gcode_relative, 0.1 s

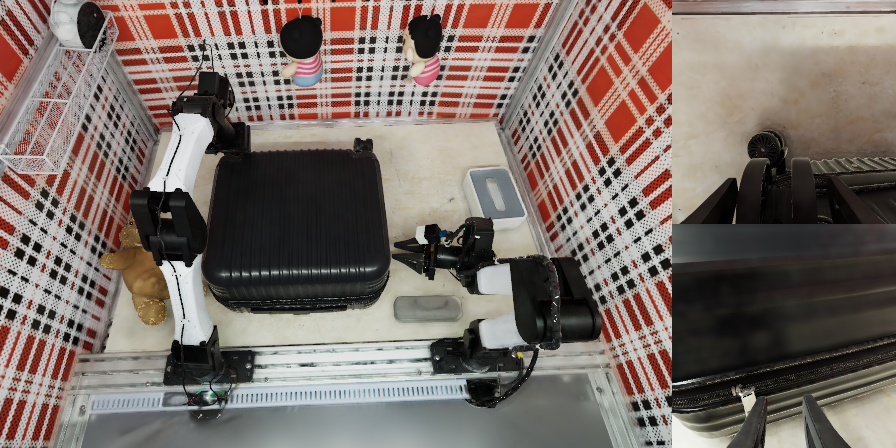R 231 -143 110, 26 95 -16, 96 -26 -1, 28. L 511 257 183, 43 -3 -90, -3 -100 2, 60. Camera -166 17 930, 50 -1 -86, -4 -100 -1

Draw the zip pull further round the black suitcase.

T1 G91 G1 X0.0 Y0.0 Z0.0 A0.0 B0.0 C0.0 S27.6
T2 G91 G1 X0.0 Y-0.6 Z-0.1 A-0.1 B-0.1 C0.0 S18.1
